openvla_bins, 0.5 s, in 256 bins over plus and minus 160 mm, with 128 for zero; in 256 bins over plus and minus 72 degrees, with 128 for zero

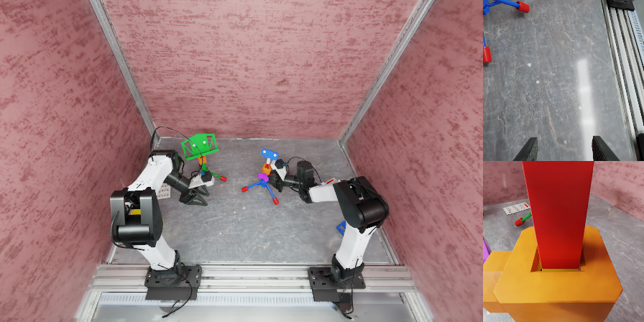R 111 71 900, -89 -15 42, 40 -69 61, 20. L -143 149 764, 69 58 44, -3 62 -78, 46. Camera 863, 3 -63 -78

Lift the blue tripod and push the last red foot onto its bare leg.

128 134 135 128 129 129 19 128 128 128 128 128 128 130
